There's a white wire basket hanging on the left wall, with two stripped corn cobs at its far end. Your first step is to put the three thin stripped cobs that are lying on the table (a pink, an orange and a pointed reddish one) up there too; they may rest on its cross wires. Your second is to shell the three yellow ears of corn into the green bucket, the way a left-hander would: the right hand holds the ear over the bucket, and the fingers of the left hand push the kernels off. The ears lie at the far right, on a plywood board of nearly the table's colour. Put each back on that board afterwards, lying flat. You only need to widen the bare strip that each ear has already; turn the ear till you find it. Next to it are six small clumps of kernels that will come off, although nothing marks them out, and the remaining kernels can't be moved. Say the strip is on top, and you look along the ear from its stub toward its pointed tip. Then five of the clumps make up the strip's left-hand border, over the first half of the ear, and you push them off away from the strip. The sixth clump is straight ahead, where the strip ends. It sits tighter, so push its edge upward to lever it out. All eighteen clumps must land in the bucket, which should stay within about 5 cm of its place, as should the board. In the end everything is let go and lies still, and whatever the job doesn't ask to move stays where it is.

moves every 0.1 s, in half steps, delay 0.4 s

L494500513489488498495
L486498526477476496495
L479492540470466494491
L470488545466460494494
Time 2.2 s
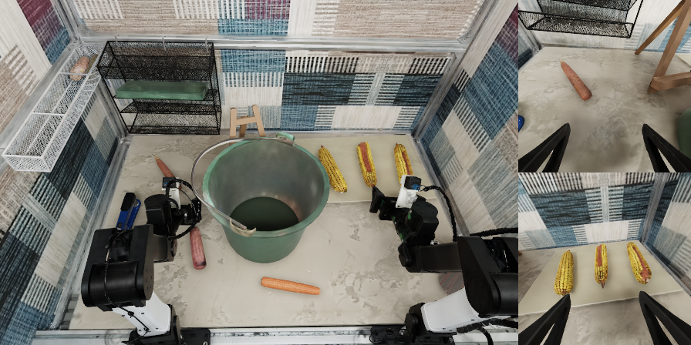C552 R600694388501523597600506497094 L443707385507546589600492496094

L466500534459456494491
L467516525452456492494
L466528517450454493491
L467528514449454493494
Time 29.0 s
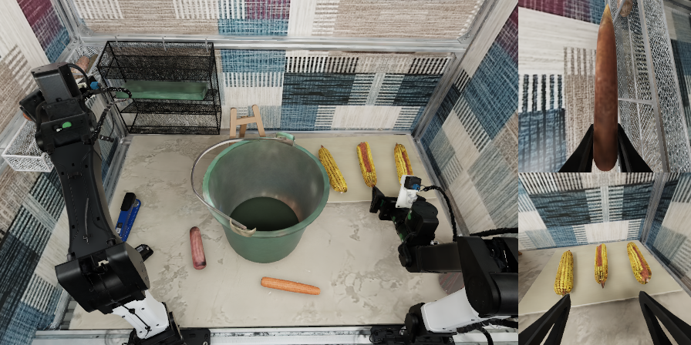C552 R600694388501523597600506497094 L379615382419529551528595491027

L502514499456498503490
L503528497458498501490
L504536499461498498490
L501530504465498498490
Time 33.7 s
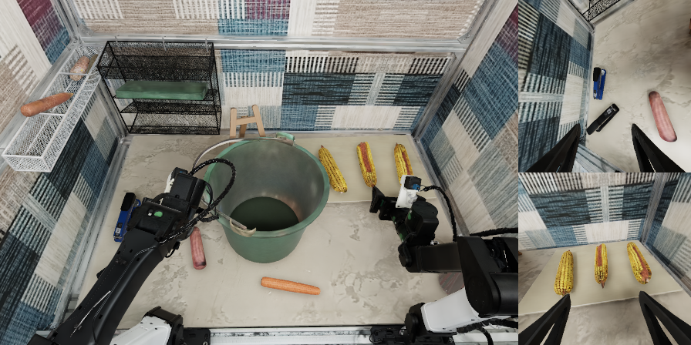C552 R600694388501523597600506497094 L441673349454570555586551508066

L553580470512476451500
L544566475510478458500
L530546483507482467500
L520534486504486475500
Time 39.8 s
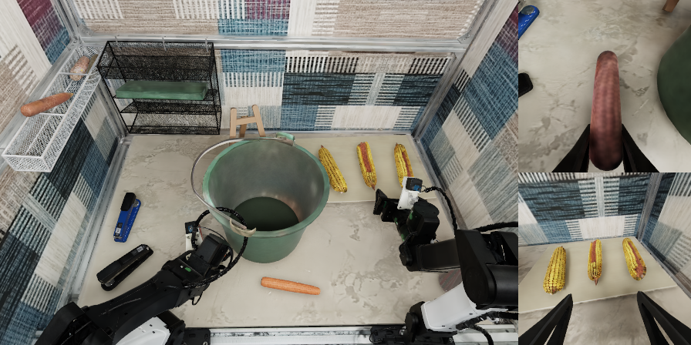C552 R603697388504526596600504495088 L459716342483578561597501526034

R543506525505498483500 L440378499492528537490
R528500519506496487500 L441376501494528536490
R511494513505496492500 L445372501495530538490
R503492509504496494500 L448370504497530537490
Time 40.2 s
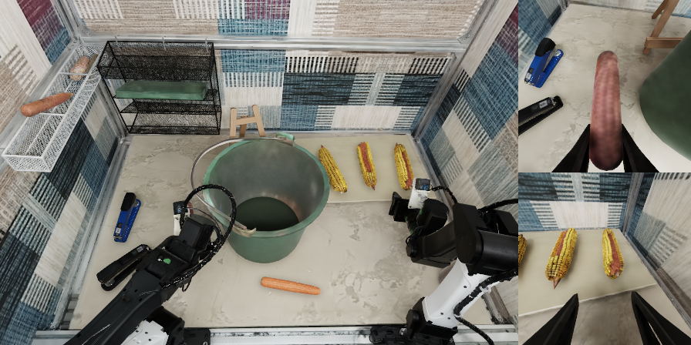C552 R620707393516532593599493486073 L454691347483572568597502523034

R499492509505496496500 L451370505498530539490
R499492509505496496500 L452372507498530539490
R501494508 L454372508498530539490
R500496506 L455370510500530540490
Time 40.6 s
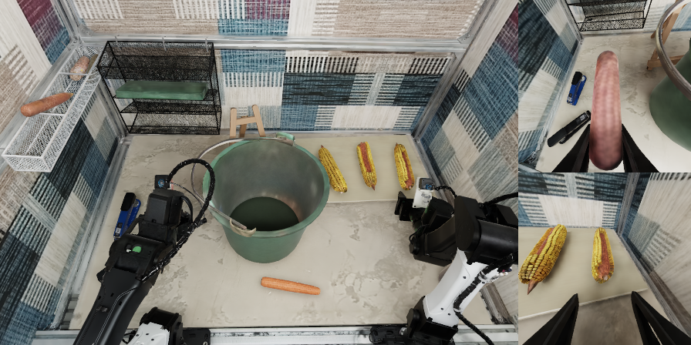C552 R625709395518531593598488485073 L443667349477566571597517516034

R500496506 L459370511502532540490
R501498504 L462374512502532540490
L470386511503530537490
L478400510504528535490
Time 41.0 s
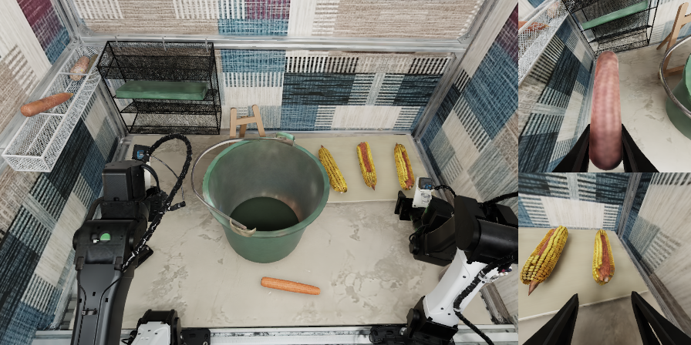C552 R625708395517530594598487486073 L434646351471559575594533511034

L487426511503526526490
L491442510502522523490
L499460509502518516490
L505472507502514510490
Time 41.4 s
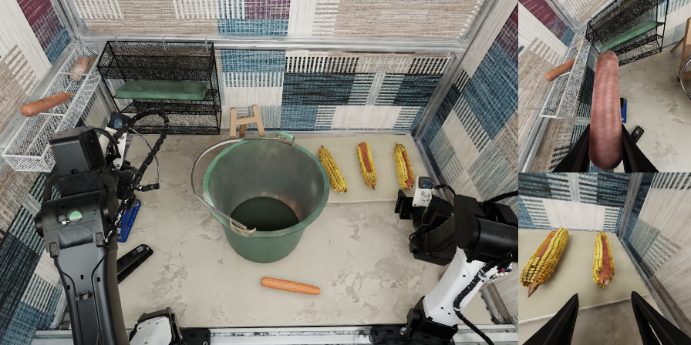C552 R625708396517529594598486487073 L423621353465550579585553504034

L508484504502512506490
L506490504503508501490
L506494504504506500490
L506494504504506499490
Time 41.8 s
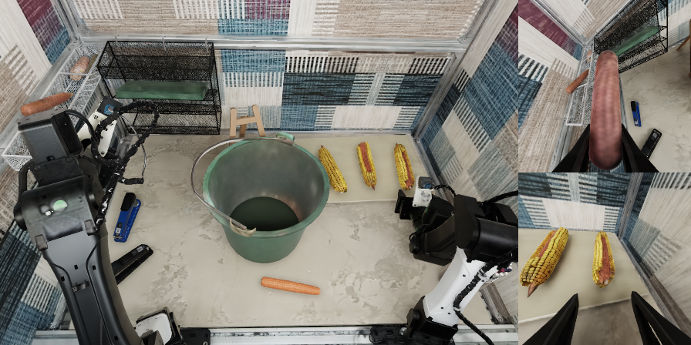C552 R625708396517529594598486487073 L419612354465545582578563499034

L506494504504504499490
L506494504504504499490
L506494504
L503494503
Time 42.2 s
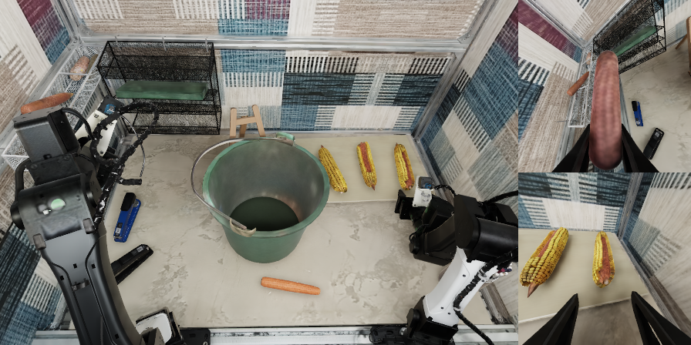C552 R625708396517529594598486487073 L420611354466545582577564496034

L503494503
L501494502
L499494503
L499494503
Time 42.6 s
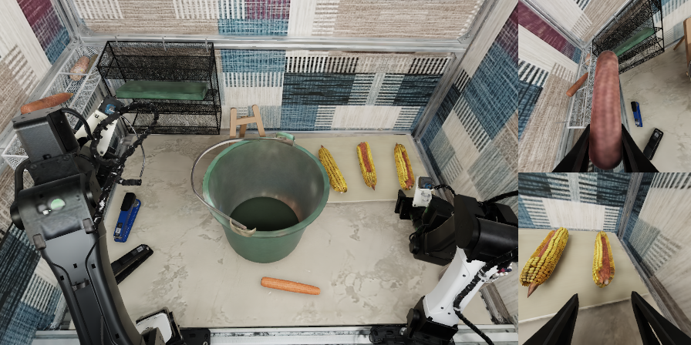C552 R625708396517529594598486487073 L420611354468545583577564495034

L499494503
L498496501
hold
hold
hold
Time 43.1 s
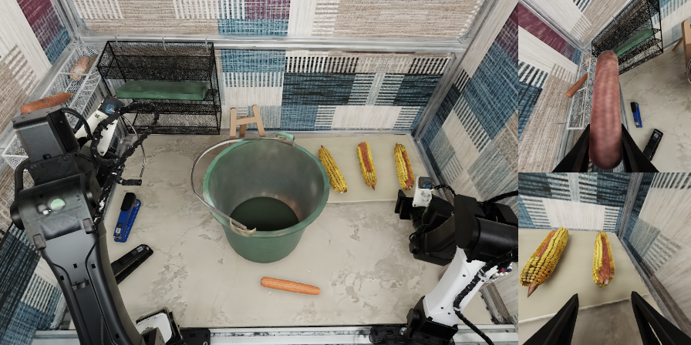C552 R625708396517529594598486487073 L420611354468545583577564495034

hold
hold
L470504498495494508490
L439506497490488519490
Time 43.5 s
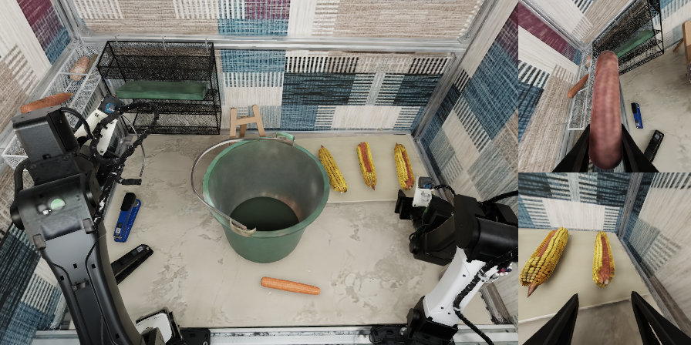C552 R625708396517529594598486487073 L420611355468544584577564496034

L446506499489490517490
L441506501487492522490
L432504500484492527490
L444500497488492524490
L438502500486492525490
L431502498483490528490
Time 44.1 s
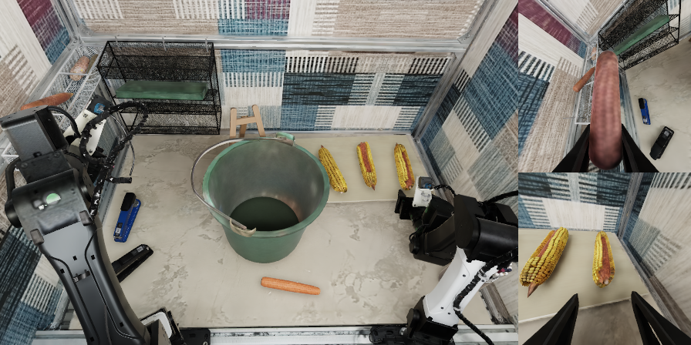C552 R625708396517529594598486487073 L413612354461545580574567498034

L440500494486490525490
L433504497484490525490
L424504496483488528490
L437502496486490525490
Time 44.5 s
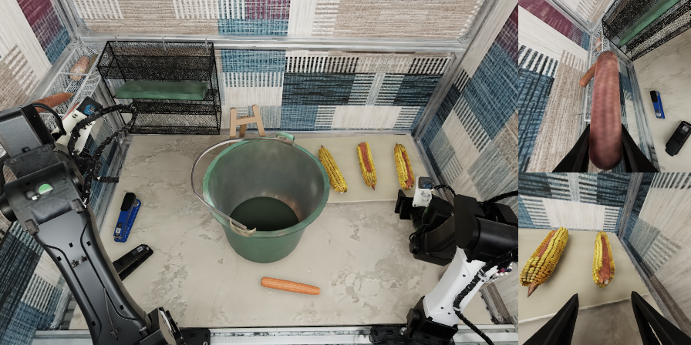C552 R625708396517529594598486487073 L403613354453546575567574497034

L431508498484488525490
L424510496481486528490
L437514496482488521490
L436522500475488520490
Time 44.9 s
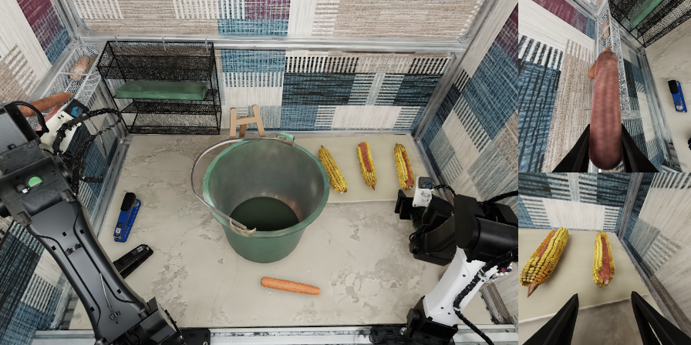C552 R625708396517529594598486487073 L393613353443544569558581496034

L441524503470488517490
L454524502458492513490
L468518501450492510490
L487514499445496508490
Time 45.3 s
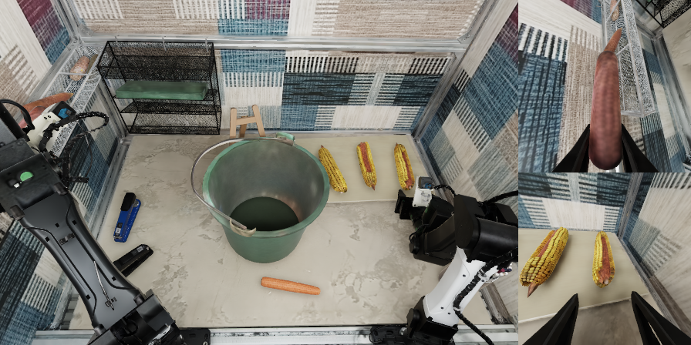C552 R625708396517529594598486487073 L384612353435541564549587494034

L502526493439496501490
L507542495445496497490
L506552498453496494490
L504560500463496492490
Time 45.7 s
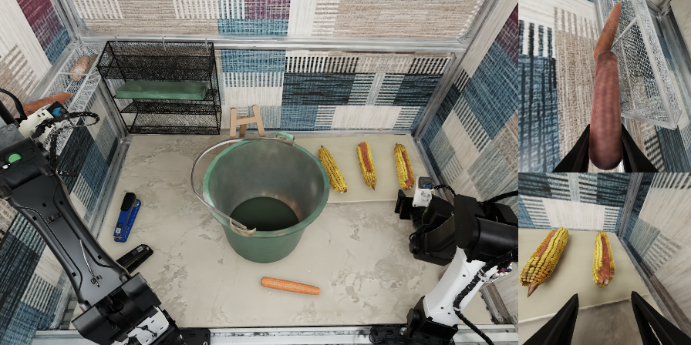C552 R625708396517529594598486487073 L376613356430545555543588482034

L503550508473496495490
L503538514482496496490
L503530518487496499490
L501526519489496498490
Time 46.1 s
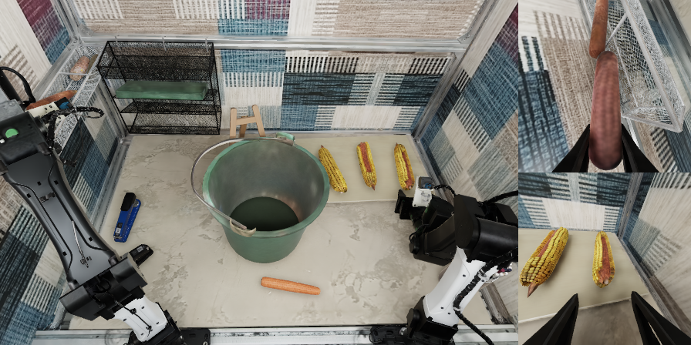C552 R625708396517529594598486487073 L376614359429553547541585466034

L500524517490496497490
L499518509493496498490
L500516506493496498490
L501514508493496498490
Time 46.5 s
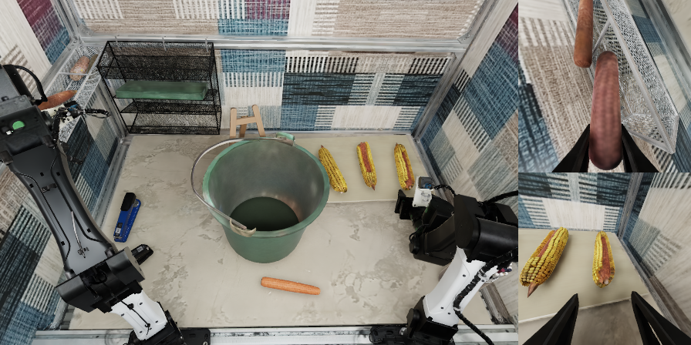C552 R625708396517529594598486487073 L377618362430557543542582461034

L500514511493496498490
L500518513493496498490
L500520513493496498490
L501520515493496498490
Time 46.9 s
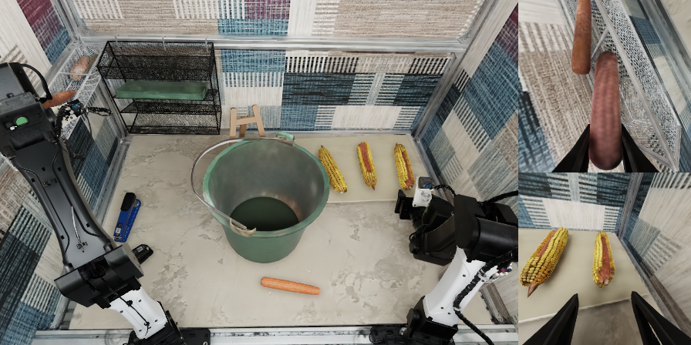C552 R625708396517529594598486487073 L377619364430557543542582460034

L501520515493496498490
L500518513495498498490
L500516511495498498519
L501514508497498497519
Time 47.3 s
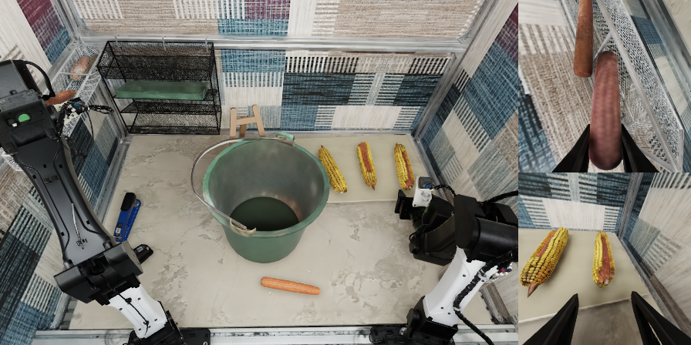C552 R625708396517529594598486487073 L377618366429557542542582460034

L500512506497500497517
L502512506
L501512504
L501512502
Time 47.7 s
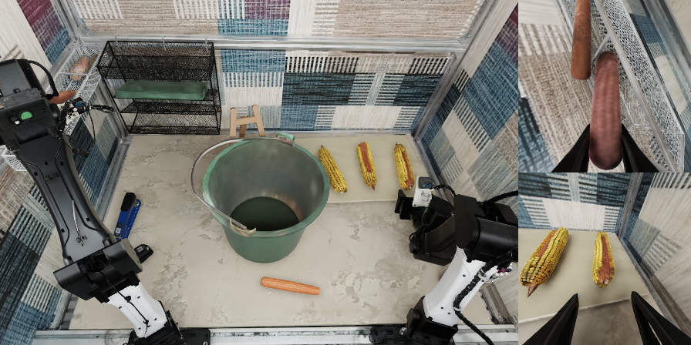C552 R625708396517529594598486487073 L377619367429557541542581460043

L502508499
L501508497
L501508497
L501506497
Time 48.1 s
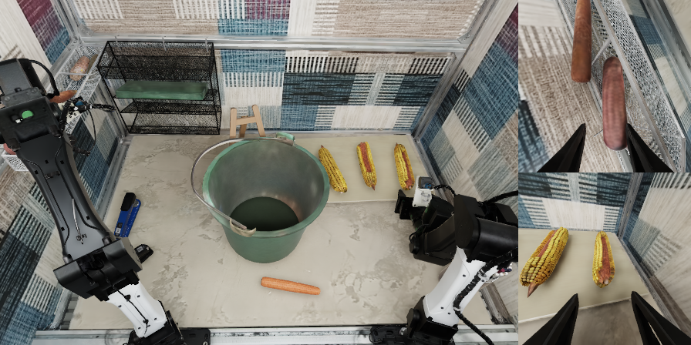C552 R625708396517529594598486487073 L377620368429557541542581460052

L501506497
L501504497
L501504497
hold
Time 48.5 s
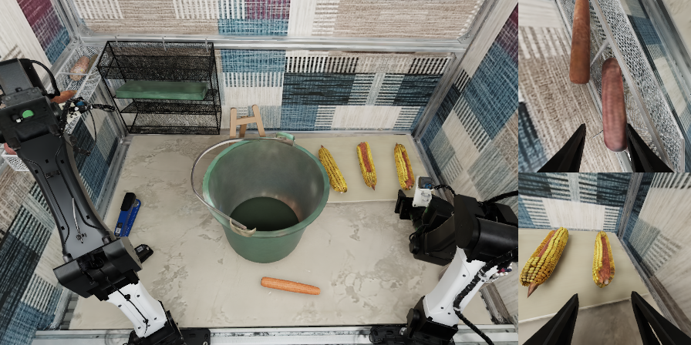C552 R625708396517529594598486487073 L377620368429558541543581459052

L504498499
L507496495
L517486489
L526478484
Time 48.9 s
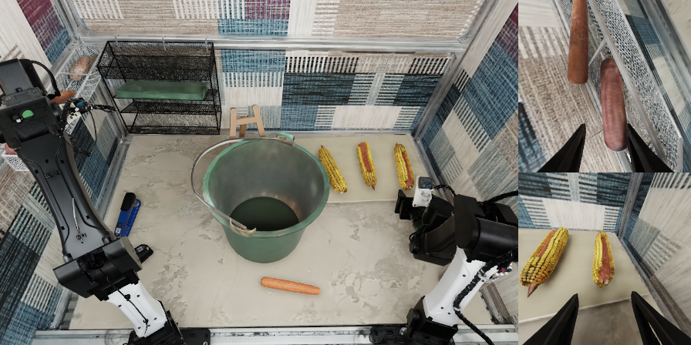C552 R625708396517529594598486487073 L377621368429558540543580459052

L539470479
L544468475
L560476467497500499500
L575486460496504495500
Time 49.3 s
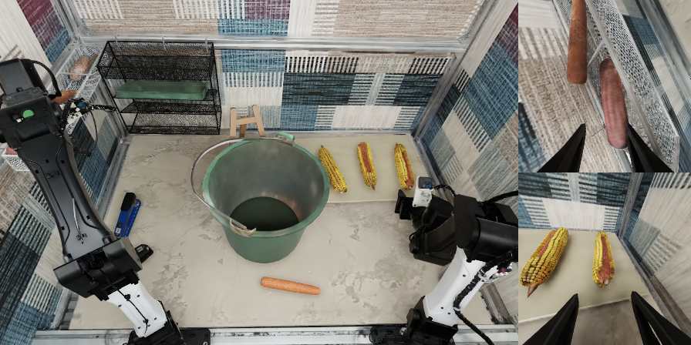C552 R625708396517529594598486487073 L378620367430559540543580458052

L596510449494512489500
L615522436494518485500
L629540427493524481500
L633550432494528479500
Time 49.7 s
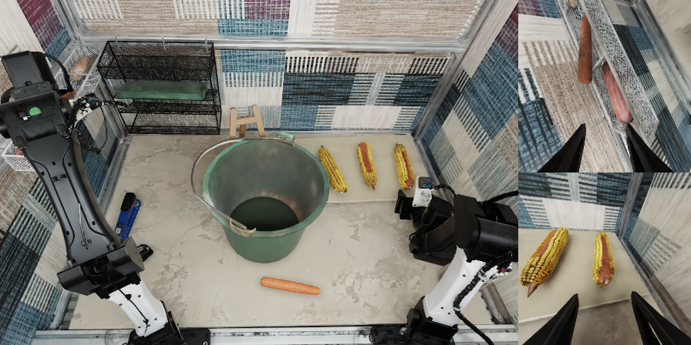C552 R625708396517529594598486487073 L386616366432559543542580457052

L633566440491530476500
L632576447488532474500
L628580448487532475500
L627582445487532475500
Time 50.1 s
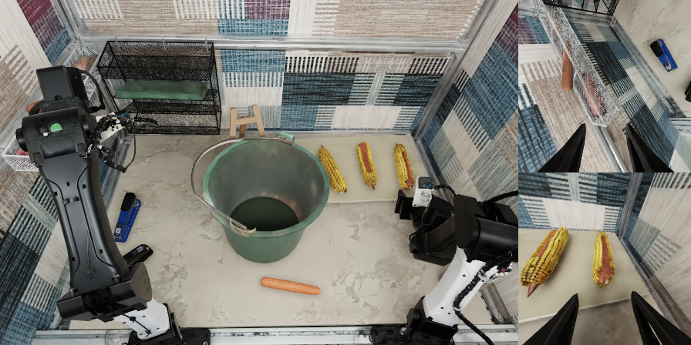C552 R625708396517529594598486487073 L402620360440565546543575449052

L619578441486532480500
L611574442487532481500
L601568444486528484505
L594566448486526486505
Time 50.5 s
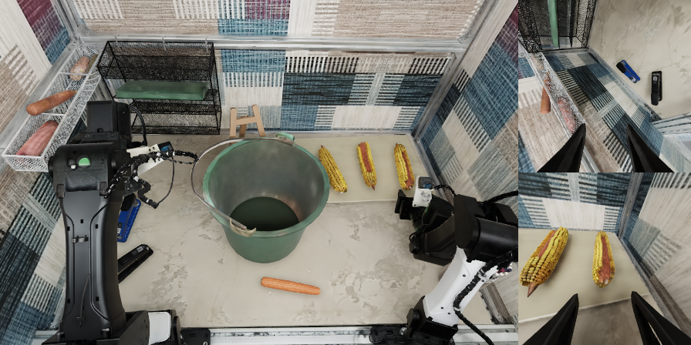C552 R625708396517529594598486487073 L425632352458575552539566436052

L588564448487524488500
L579562449486524490500
L575556449486522492500
L573552449487520494500
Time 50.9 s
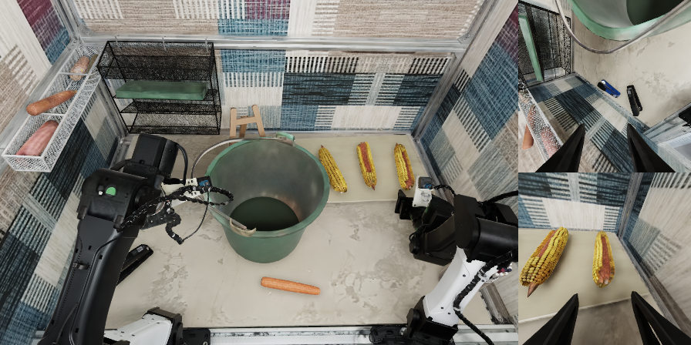C552 R625708396517529594598486487073 L448645343479582553527556422055

L574552447487520499500
L572552446487518500500
L574552447485516506500
L575554449487514511500
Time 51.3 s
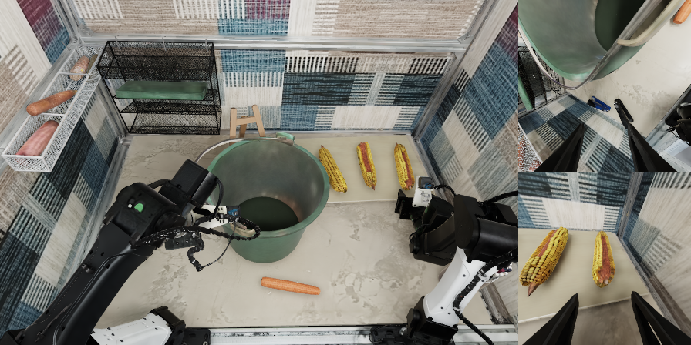C552 R625708396517529594598486487073 L462654336491587549515550415056

L588558450487510516500
L596562449488508519500
L604564464490502519500
L608560475491498516500
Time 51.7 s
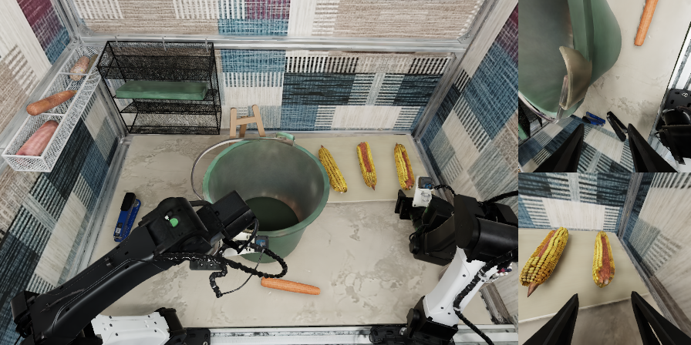C552 R625708396517529594598486487073 L479663326501591541498541409056

L610552491493494511500
L611548495493494509500
L606550499493494509500
L604554500493496509500
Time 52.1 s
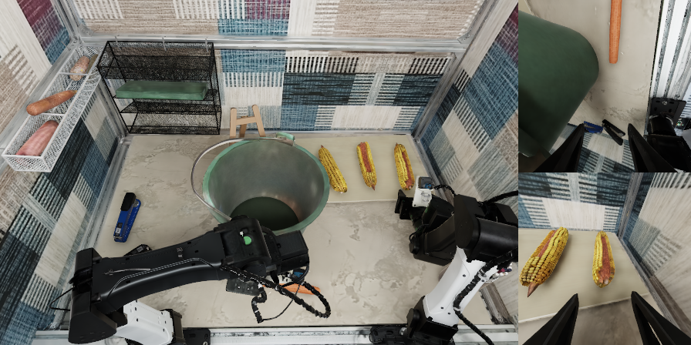C552 R625708396517529594598486487073 L496675317491594533483532407056

L599556502493496509500
L593558504493498509500
L582552504493498509500
L572548503495498508500
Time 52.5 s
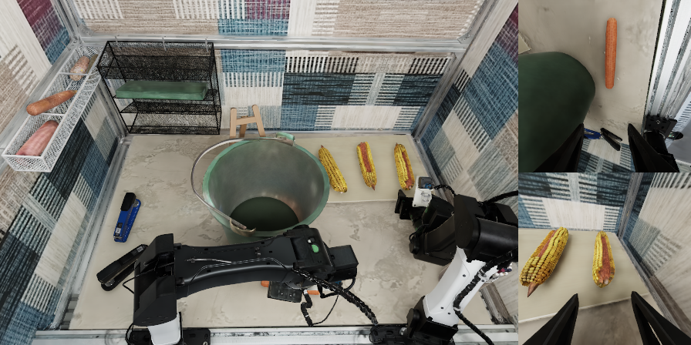C552 R625708396517529594598486487073 L516685317484594530484527405056

L552536502495498508500
L536528499495500508500
L516518496495500510500
L502510495497500510500
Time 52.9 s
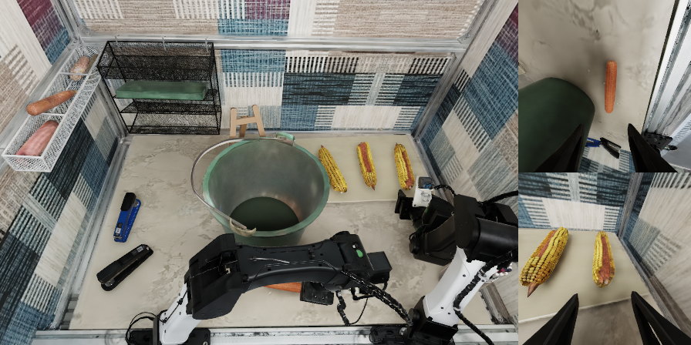C552 R625708396517529594598486487073 L533696319480594526484523404056

L490502495498500511500
L485500495497502510500
L483498495497502510500
L483498495497502510500
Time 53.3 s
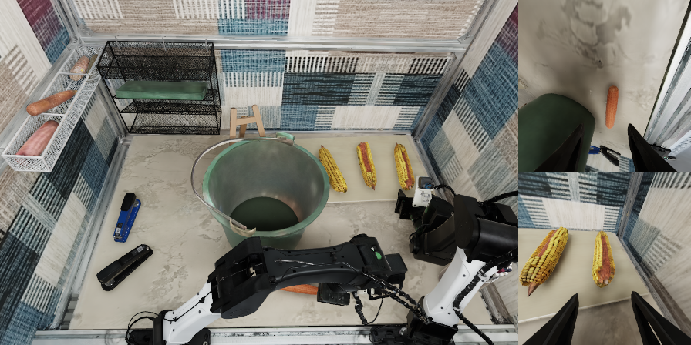C552 R625708396517529594598486487073 L542702320481595525485522404056

L483498495497502510500
L483498495497502510500
L486498497499502509500
L490498497498502507500
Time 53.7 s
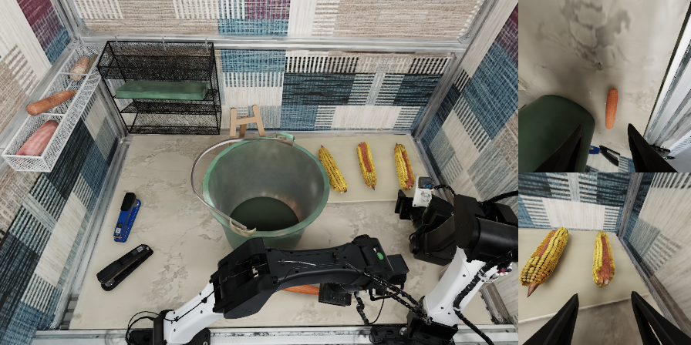C552 R625708396517529594598486487073 L542702319480595525485522404056

L495500498
hold
hold
hold
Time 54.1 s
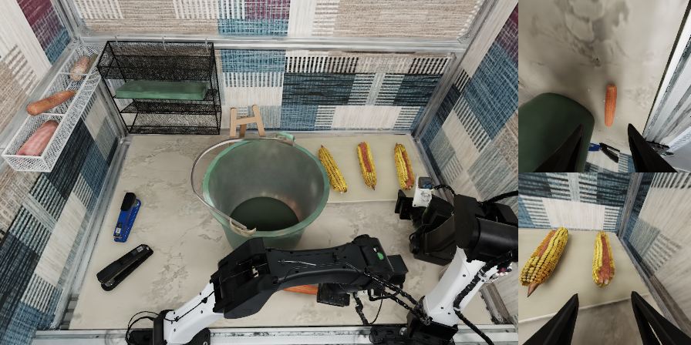C552 R625708396517529594598486487073 L541702319477594524485521403056

hold
hold
L499524503
L498548505
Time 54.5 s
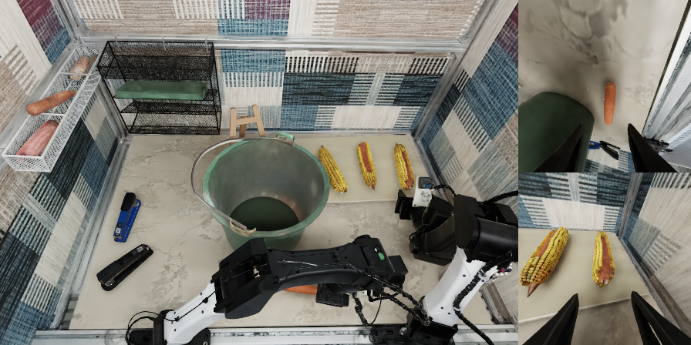C552 R625708396517529594598486487073 L540702319476594524484520403056

L494564507
L495564508
L502548510502500495500
L506540511502500493500
L504534511502500493500
L500532511
L498524511
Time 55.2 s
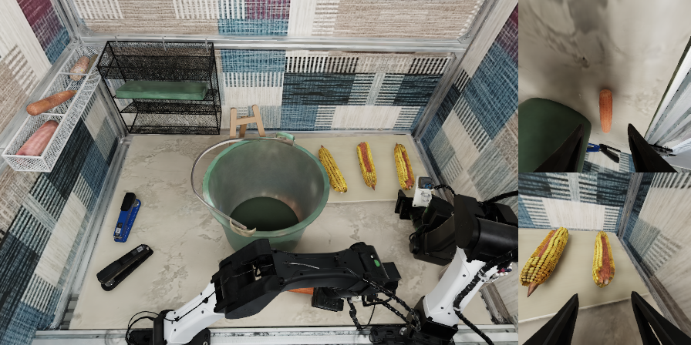C552 R625708396517529594598486487073 L538710318474594523482519403056

L498520511
L499520513
L494524513
L492526514
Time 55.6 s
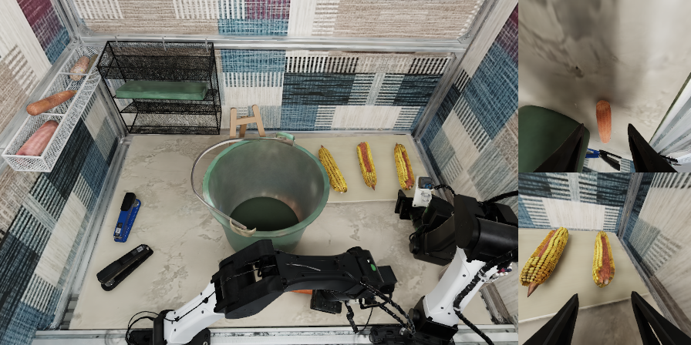C552 R625708396517529594598486487073 L539715318476594524481519404056

L492526512
L493520511502496499488
L495514510502496499488
L493512511502496499493
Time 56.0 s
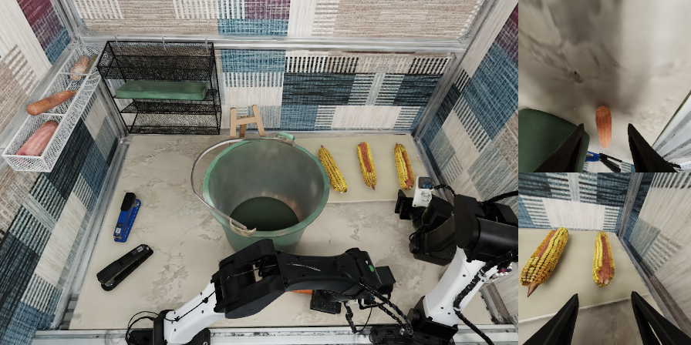C552 R625708396517529594598486487073 L539717319477594524481520404056

L493510509
L493510509
L493508509
L498504505502498499492
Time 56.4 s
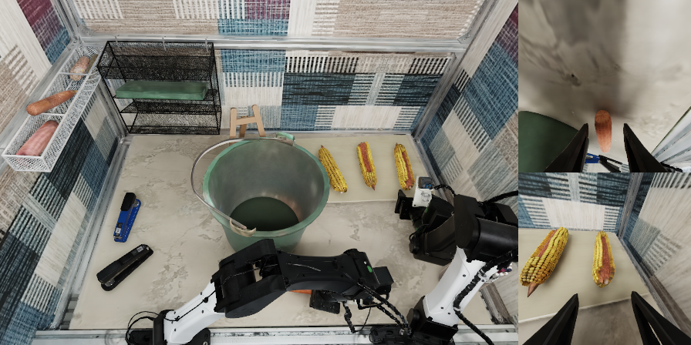C552 R625708396517529594598486487073 L539718319477594524482520404045

L499502503502500499492
L501498502502500499495
hold
hold
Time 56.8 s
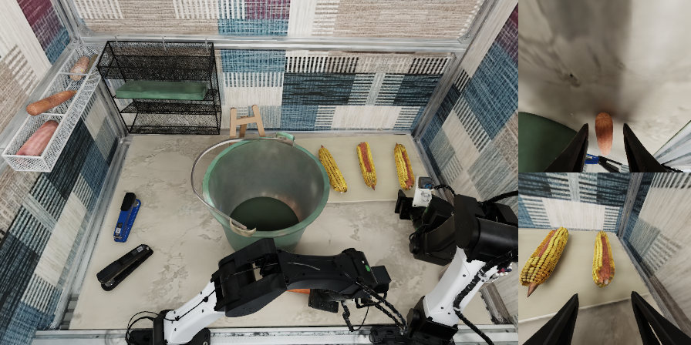C552 R625708396517529594598486487073 L538719320477594524483520404043

hold
L500496500500500500464
L500498500500500500464
L499498498498500501477
L499498496498500501477
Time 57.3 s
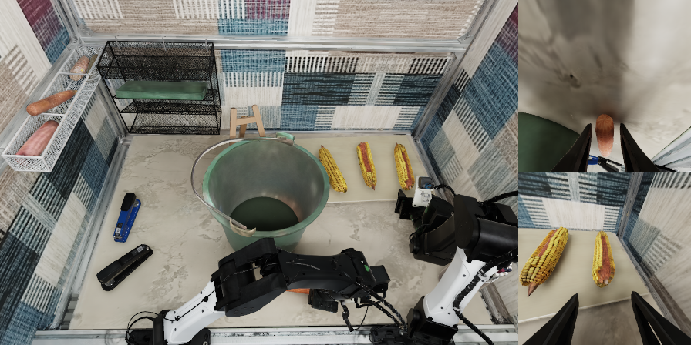C552 R625708396517529594598486487073 L538720320477594524483520404036

L499498496498500501477
L499498496
L499498496
hold
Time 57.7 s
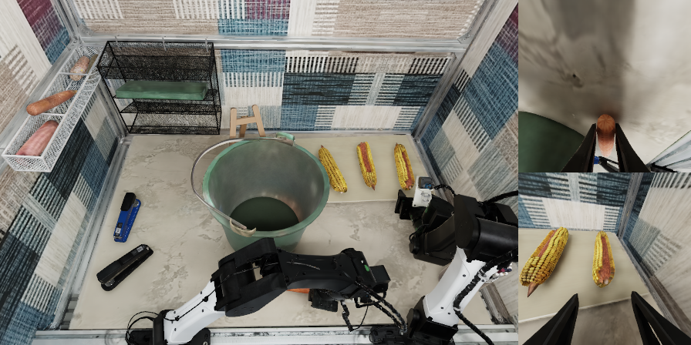C552 R625708396517529594598486487073 L538720321477594525483521404024

hold
hold
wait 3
L503498501500500500514
L503498501500500500510
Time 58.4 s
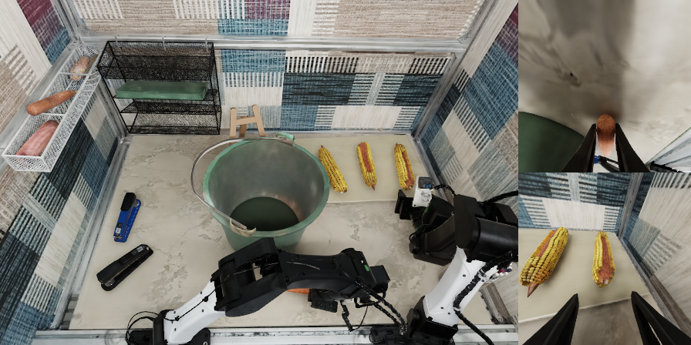C552 R625708396517529594598486487073 L538720320476594524483520404024

L504498500500500500509
L504500500
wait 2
L498506501490500502500
L496510500480498503500
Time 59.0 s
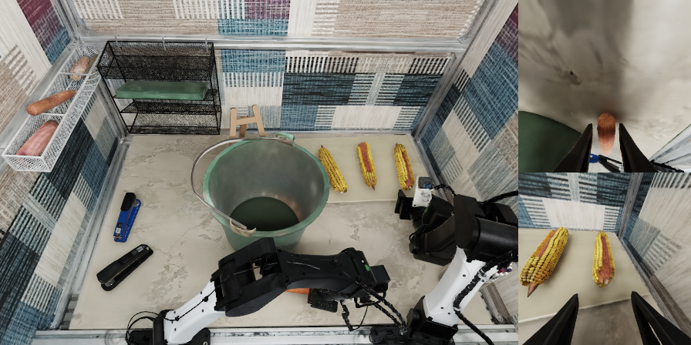C552 R625708396517529594598486487072 L538719320476594524482520404034

L492512501472498504500
L488514502469500507500
L487512499475502507500
L492508495483504506500
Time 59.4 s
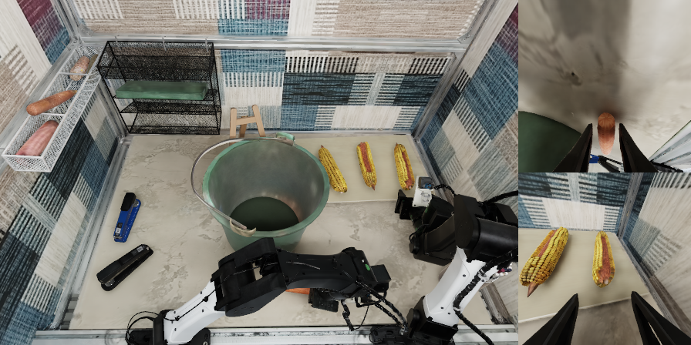C552 R625708396517529594598486487072 L538719320477594523483520403034

L493506492491504503500
L495504493494504502500
L494506496
L495506498496502501467
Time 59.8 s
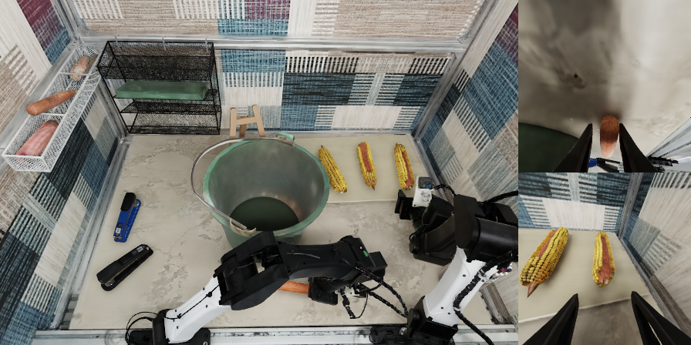C552 R625708396517529594598486487072 L538720321475596511485508401034

L495506498496502501467
L496504500499500503477
L496504500499500503477
L496504501499500503477
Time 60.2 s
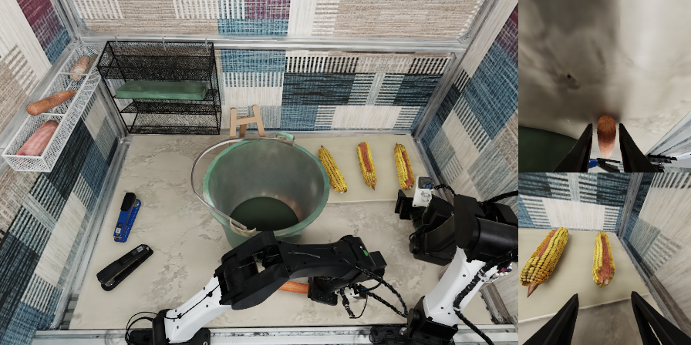C552 R625708396517529594598486487072 L537720321474596509484505401029

L496504501
L496504501
L496504501
L496504501
L496504501
L496504501
L496504501
L496504501
L496502501
L496490501
L496478501
L494446500502498499490
L493414498504496499490
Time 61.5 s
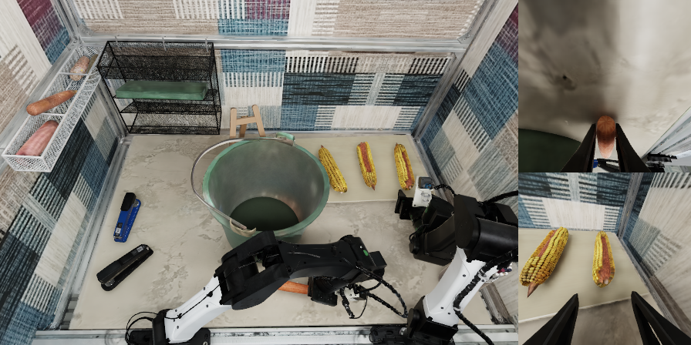C552 R625708396517529594598486487072 L537720320474596508483504402025

L482380496516484486490
L472354493531472474490
L447340490539462466490
L434336490544458462490
